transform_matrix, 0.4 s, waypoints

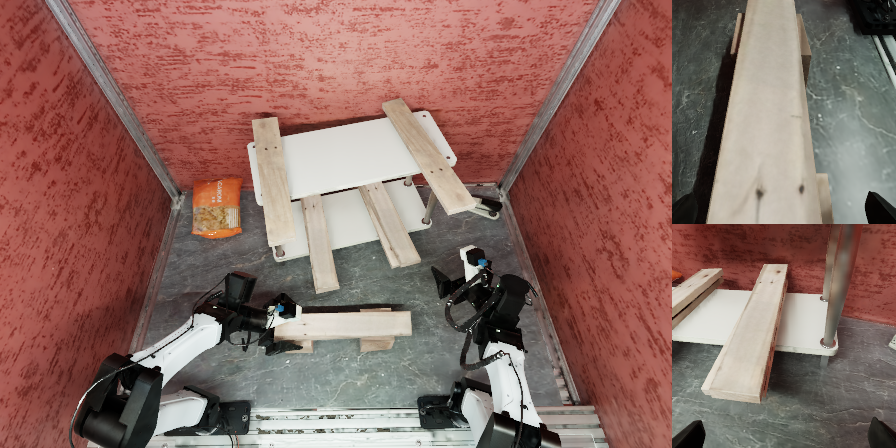R 312 -305 189, 89 35 -28, 36 -93 -1, 92. L 189 85 107, -3 -84 -54, -100 3 1, 93. Camera -99 -18 1005, 56 0 -83, -3 -100 -2
right matrix: 0.261 0.363 0.895 0.312 0.090 -0.932 0.352 -0.305 0.961 -0.011 -0.276 0.189; gripper: 0.092
left matrix: -0.002 -1.000 -0.029 0.189 -0.536 0.025 -0.844 0.085 0.844 0.014 -0.536 0.107; gripper: 0.093

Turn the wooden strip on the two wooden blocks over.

right matrix: 0.260 0.365 0.894 0.312 0.091 -0.931 0.353 -0.305 0.961 -0.011 -0.275 0.189; gripper: 0.093
left matrix: 0.007 -1.000 -0.009 0.198 -0.819 -0.001 -0.574 -0.004 0.574 0.012 -0.819 0.122
